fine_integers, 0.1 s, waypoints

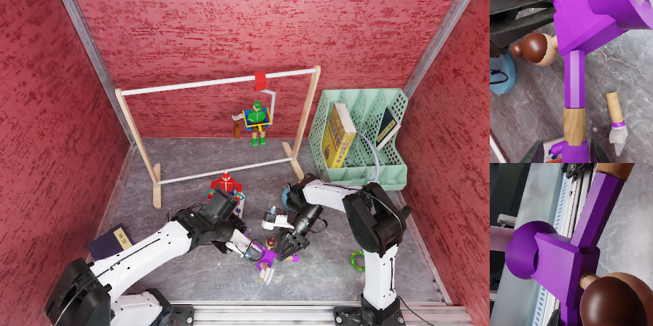R 159 -49 103, -69 59 -43, 63 17 -76, 14. L 206 65 139, 21 -54 -81, -66 53 -53, 36. Camera -119 73 890, 63 -1 -77, 0 -100 2
15950,-4910,10348,-15235,-13282,1882,1383,20625,6508,13907,11730,-27325,9497,3643

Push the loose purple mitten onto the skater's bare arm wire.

15983,-4887,10385,-15223,-13294,1862,0,20462,6634,13928,11793,-27248,9444,3578
